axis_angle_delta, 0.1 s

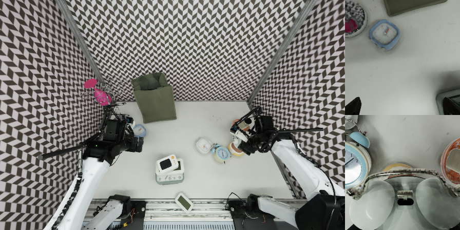R 290 -318 136, 39 1 -92, 74 -60 31, 74. L 264 268 210, 55 -8 -83, -15 -99 0, 93. Camera -42 65 794, 63 1 -78, 0 -100 -1

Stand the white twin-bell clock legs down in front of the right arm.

right position: -0.8 -1.1 2.0; rotation: 0.63 -0.65 -0.43 17.7; gripper: 6.4
left position: 0.0 0.0 0.0; rotation: -0.15 -0.99 -0.06 0.1
